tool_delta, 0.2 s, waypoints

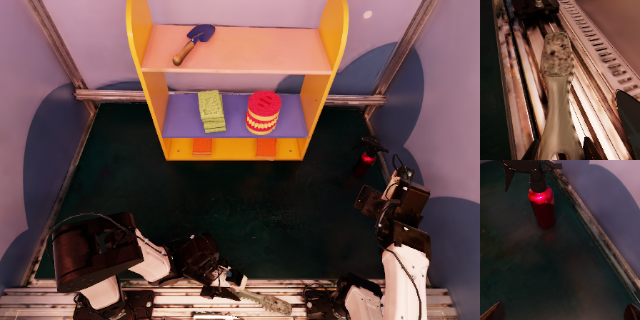R 412 688 347, 33 66 68, 90 -1 -44, 97. L 16 839 138, 80 52 -31, -34 -5 -94, 34. Camera 857, 2 82 57, 100 -3 0

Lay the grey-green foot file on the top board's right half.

R497497502503498499501 L526500488499500499474
